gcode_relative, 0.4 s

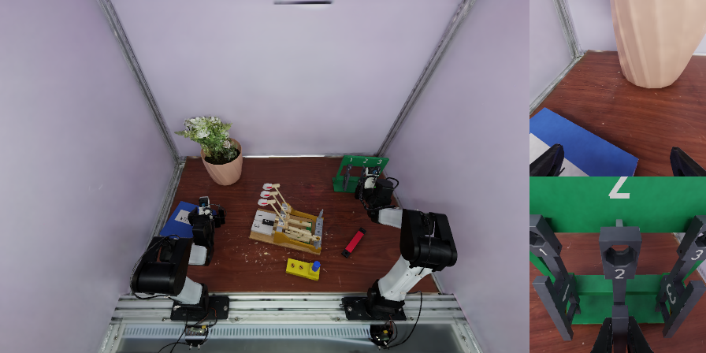R 477 -371 108, 90 -9 -42, -9 -100 0, 10. L 358 325 95, 94 19 -28, 17 -98 -9, 86. Camera -123 67 884, 64 1 -77, 0 -100 -1

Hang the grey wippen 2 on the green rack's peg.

T1 G91 G1 X5.0 Y-0.5 Z-2.5 A0.0 B0.0 C0.0 S0.0
